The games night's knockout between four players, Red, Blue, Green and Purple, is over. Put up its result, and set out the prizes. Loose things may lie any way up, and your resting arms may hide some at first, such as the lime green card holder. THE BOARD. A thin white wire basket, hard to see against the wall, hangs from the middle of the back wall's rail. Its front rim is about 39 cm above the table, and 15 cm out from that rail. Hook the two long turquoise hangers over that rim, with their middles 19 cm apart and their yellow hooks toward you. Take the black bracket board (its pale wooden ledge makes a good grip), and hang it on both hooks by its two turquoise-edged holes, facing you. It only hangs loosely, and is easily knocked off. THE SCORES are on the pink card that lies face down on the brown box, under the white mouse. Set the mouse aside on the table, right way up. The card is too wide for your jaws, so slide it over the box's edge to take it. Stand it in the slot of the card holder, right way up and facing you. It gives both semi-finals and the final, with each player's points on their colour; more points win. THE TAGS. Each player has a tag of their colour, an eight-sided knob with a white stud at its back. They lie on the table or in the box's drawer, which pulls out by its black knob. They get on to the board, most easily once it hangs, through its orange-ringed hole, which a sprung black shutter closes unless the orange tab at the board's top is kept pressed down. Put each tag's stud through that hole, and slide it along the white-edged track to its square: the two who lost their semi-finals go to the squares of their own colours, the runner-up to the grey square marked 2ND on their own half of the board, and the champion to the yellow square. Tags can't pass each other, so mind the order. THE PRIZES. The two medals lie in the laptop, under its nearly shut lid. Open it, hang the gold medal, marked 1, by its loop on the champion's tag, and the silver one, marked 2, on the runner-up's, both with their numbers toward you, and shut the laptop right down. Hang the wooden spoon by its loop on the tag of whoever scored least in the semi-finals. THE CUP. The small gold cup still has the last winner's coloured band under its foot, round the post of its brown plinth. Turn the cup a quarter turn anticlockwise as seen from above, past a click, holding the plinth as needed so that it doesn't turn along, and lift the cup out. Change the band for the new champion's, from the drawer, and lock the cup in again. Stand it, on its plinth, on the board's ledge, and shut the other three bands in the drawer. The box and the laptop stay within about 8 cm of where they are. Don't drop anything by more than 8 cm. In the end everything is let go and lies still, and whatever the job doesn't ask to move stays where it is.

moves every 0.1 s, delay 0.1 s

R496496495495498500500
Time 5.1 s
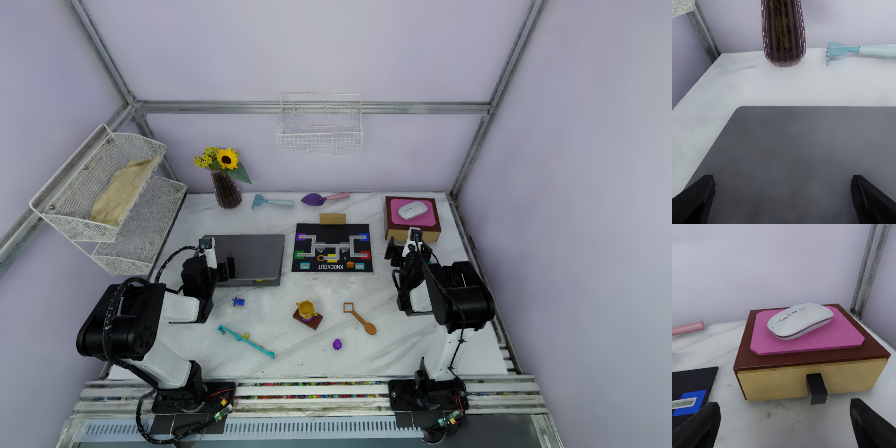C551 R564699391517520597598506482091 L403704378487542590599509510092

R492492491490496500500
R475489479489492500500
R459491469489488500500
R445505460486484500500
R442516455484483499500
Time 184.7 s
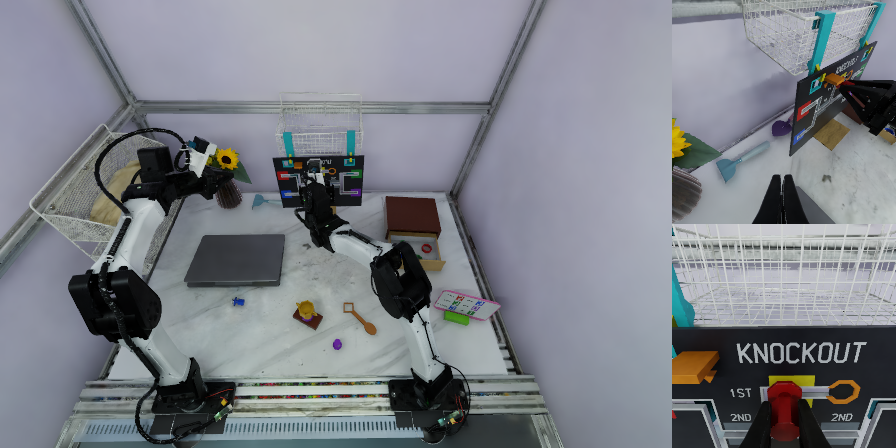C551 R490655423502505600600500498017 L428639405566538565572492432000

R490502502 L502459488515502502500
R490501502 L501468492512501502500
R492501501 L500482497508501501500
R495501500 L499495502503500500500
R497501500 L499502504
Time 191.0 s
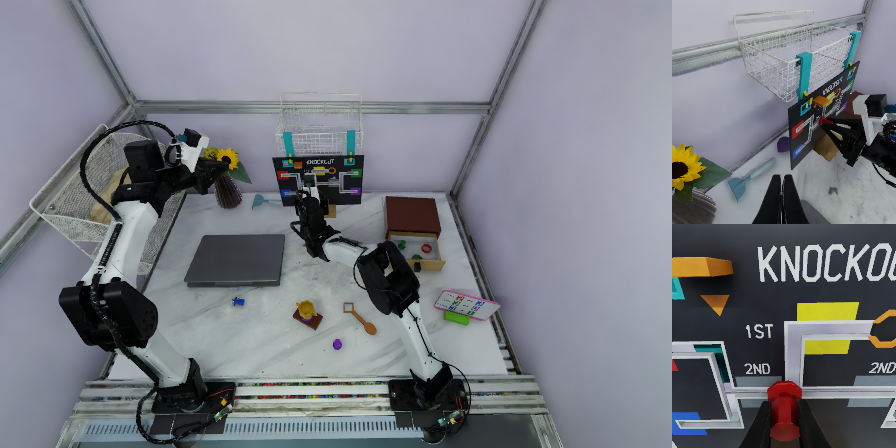C551 R484668423501506600600501499017 L428629402566530569571502430000

R478498497
R484498498
R487497499
R487497499
R486497499
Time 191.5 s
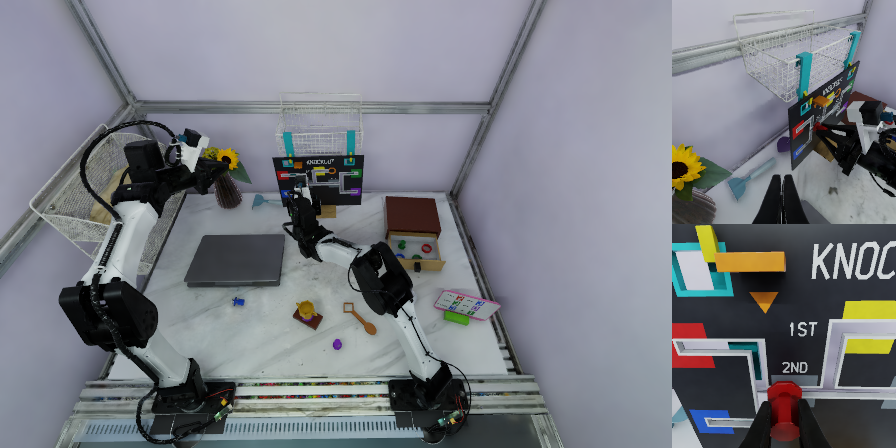C551 R479669423500506600600501500017 L428629402566530569571502430000

R486497498
R489497498
R492497498
R494498499
R494500499
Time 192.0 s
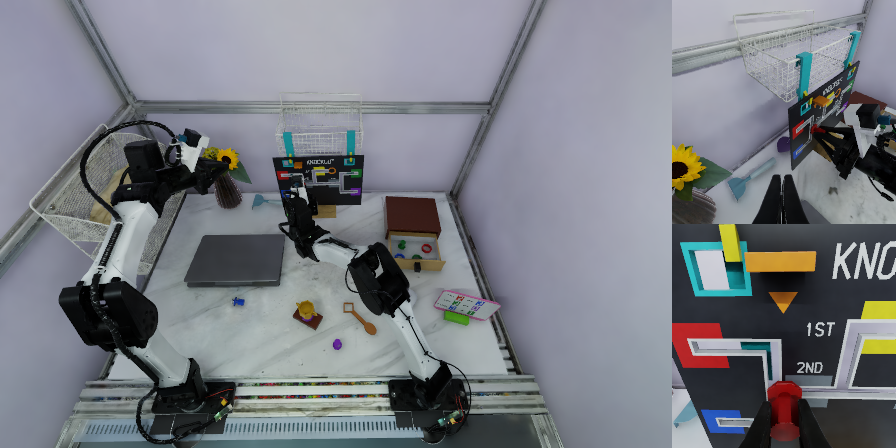C551 R477669423500506600600500500017 L428629402566530569571502430000

R494500499
R494500499
R494500499
R495500499
R495500498
R495499498
R496500499
R499500500
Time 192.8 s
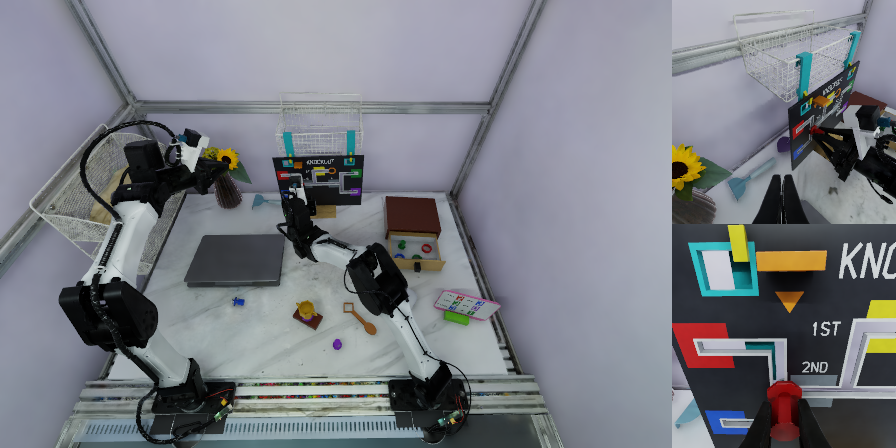C551 R475669423500506600600501500017 L428629402566530569571502430000

hold
R501498500
R501498500
R501498500
R501498500
R501498500
R501498500
R501498500
R501498500
R501498500
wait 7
R499499500
R497501500
R497501500
R497501500
R498500500
R498500500
R498500500
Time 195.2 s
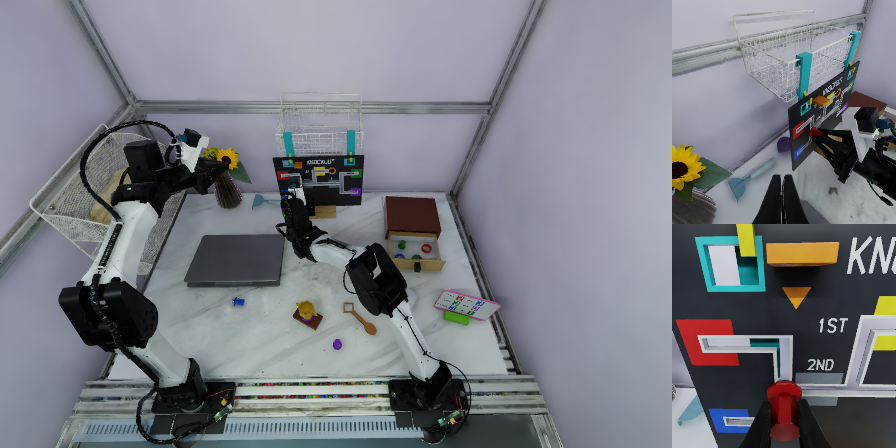C551 R475669422500507600600500500017 L428628402566530569571502430000

R498500500
R498501500
R498502500
R499504500
R499504500
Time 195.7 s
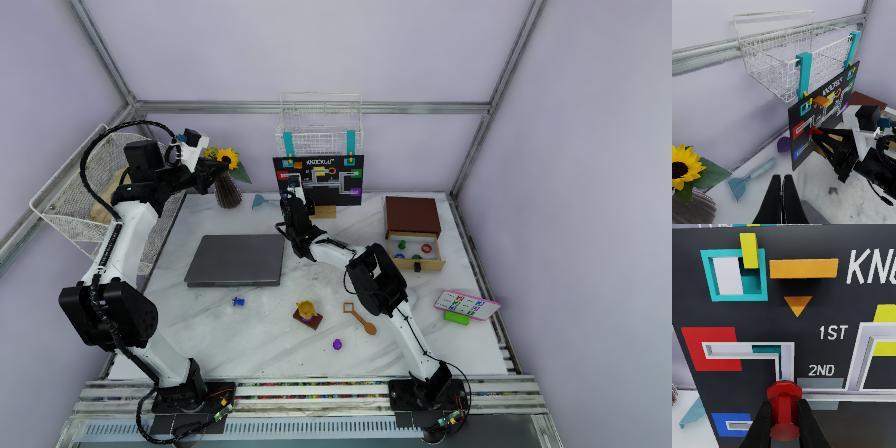C551 R474668422500506600600501500017 L428628402566530569571502430000

R499504500
R499503500
hold
hold
hold
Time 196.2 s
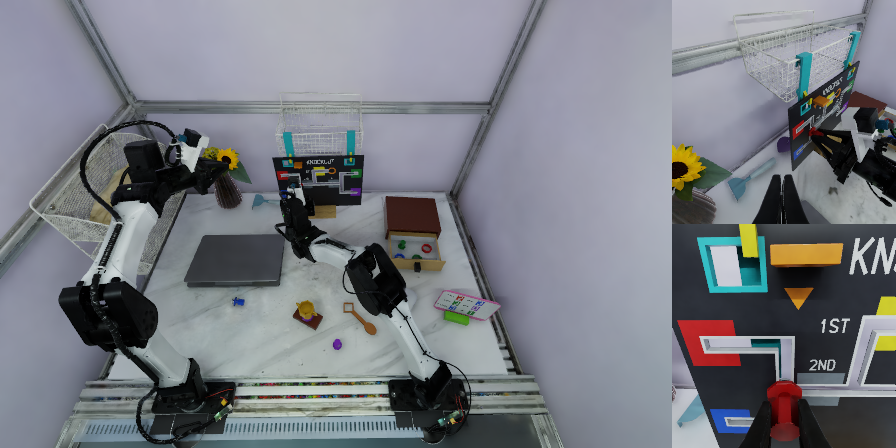C551 R474669422501506600600501499017 L428628402566530569571502430000

R500496500501500500490
R500493500502500500490
R500490500503501500490
R500487500504502500490
R500487500504502500490
R500489500503501500490
R500492500
R500494500
R500494500
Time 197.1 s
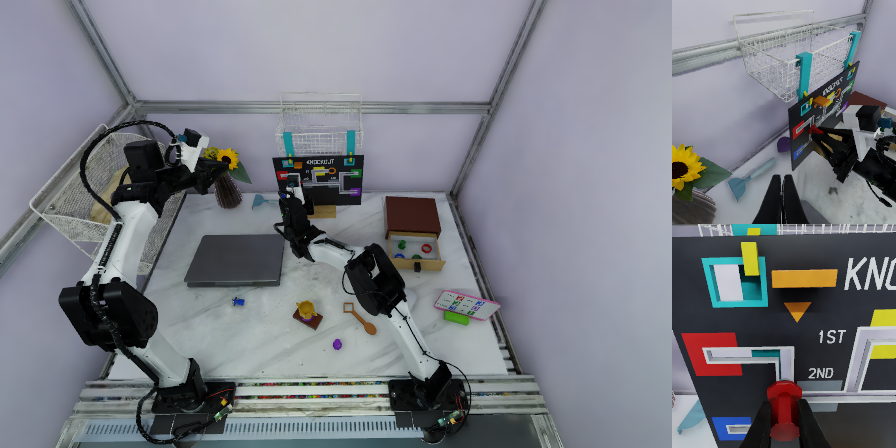C551 R474667423502504600600501498017 L428628402566530569571502430000

R500494500
R500495500
R500496500
R500497500
hold
hold
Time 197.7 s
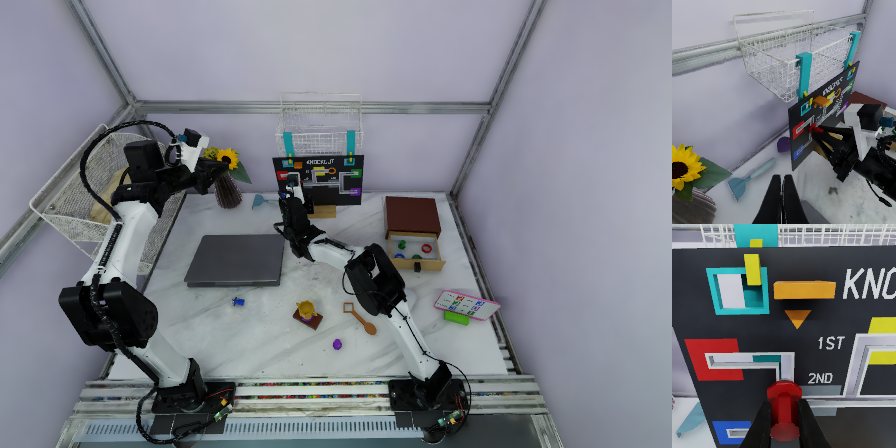C551 R474666423502503600600501498017 L428628402566530569571502430000

R500496500
R500493500
R500490500
R500488500
R501492500
R501495499
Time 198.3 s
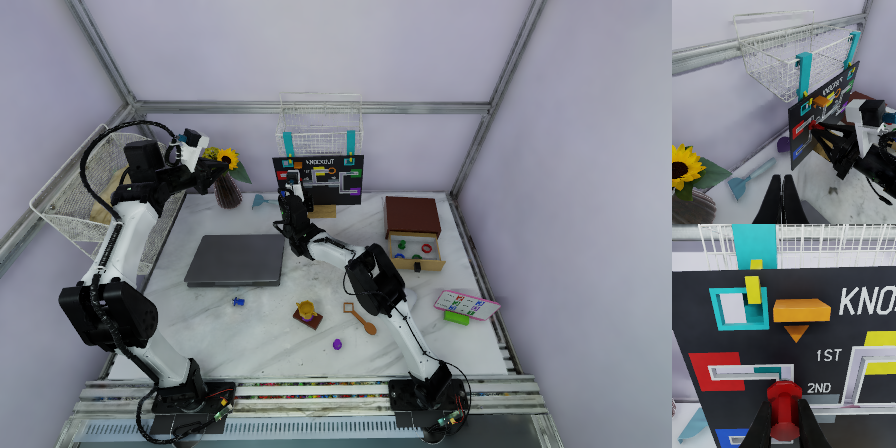C551 R474663423502502600600502498017 L428628402566530569571502430000

R501497499
R501497499
R501498499
R502498499
R502497499
R501497499
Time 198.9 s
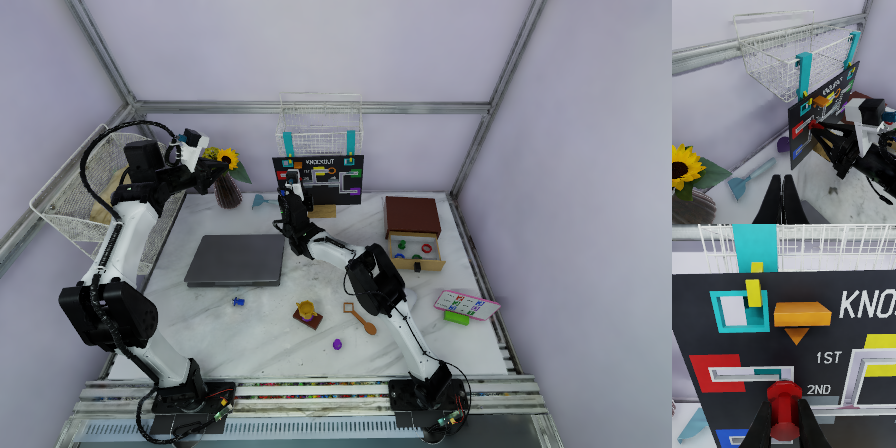C551 R474664423503503600600501497017 L428628402566530569571502430000

R501496499
R501494499
R501493499
R501493499
R501493499
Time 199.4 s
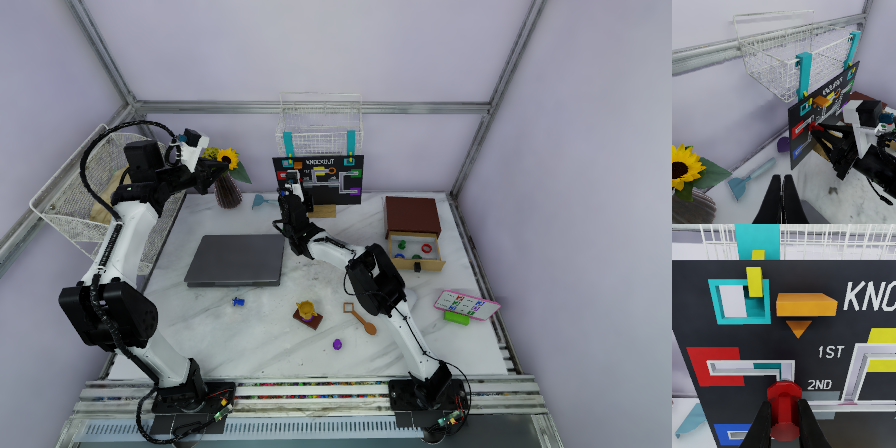C551 R474665423503504600600500497017 L428628402566530569571502430000

R501493499
R501494499
R501496500
hold
hold
